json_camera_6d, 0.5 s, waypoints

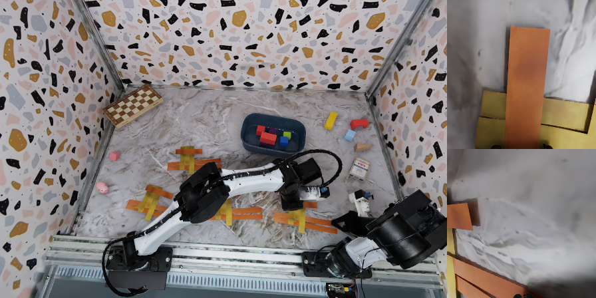R 375 247 876, -52 12 84, 79 45 43, 0. L 247 187 913, 35 50 79, -1 85 -53, 24. Camera 893, -2 -54 -84
{"right": {"position": [0.375, 0.247, 0.876], "rotation": [0.324, -0.886, 0.331, 0.787, 0.447, 0.425], "gripper": 0.000}, "left": {"position": [0.247, 0.187, 0.913], "rotation": [0.936, -0.176, -0.305, -0.015, 0.845, -0.534], "gripper": 0.024}}

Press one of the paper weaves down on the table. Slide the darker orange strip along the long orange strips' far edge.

{"right": {"position": [0.377, 0.253, 0.882], "rotation": [0.294, -0.897, 0.329, 0.809, 0.417, 0.415], "gripper": 0.000}, "left": {"position": [0.246, 0.188, 0.913], "rotation": [0.941, -0.164, -0.296, -0.023, 0.841, -0.541], "gripper": 0.013}}
